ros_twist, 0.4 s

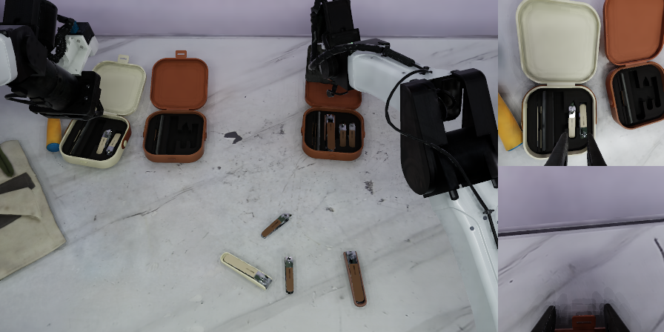R 649 -153 18, 73 -7 -68, -10 -100 0, 44. L 462 266 92, 41 -22 -89, -19 -97 15, 17. Camera -119 -3 724, 59 1 -80, 1 -100 -1

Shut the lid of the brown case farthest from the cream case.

right_twist: {linear: {x: -0.001, y: 0.002, z: 0.000}, angular: {x: 0.00, y: 0.00, z: 0.00}}
right_gripper: {position: 0.041}
left_twist: {linear: {x: 0.000, y: 0.000, z: 0.000}, angular: {x: 0.00, y: 0.00, z: 0.00}}
left_gripper: {position: 0.017}
